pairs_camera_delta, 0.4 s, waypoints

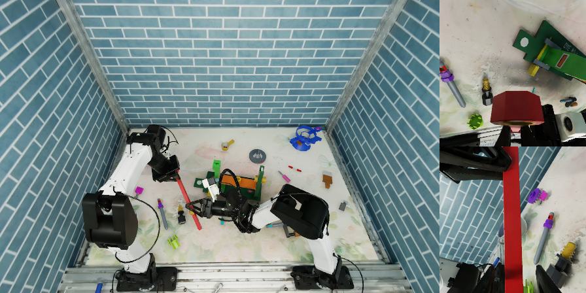R -111 223 827, -98 -5 17, 16 13 98, 44. L -165 121 835, 35 55 76, 89 -45 -8, 12. Camera 903, 1 -64 -77

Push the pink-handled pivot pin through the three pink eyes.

R: position x=+27 y=+4 z=-3 rotation rx=-0.4 ry=+0.4 rz=-0.3 grip=+1 | L: position x=-2 y=+0 z=+0 rotation rx=+0.2 ry=-0.5 rz=+0.4 grip=-12
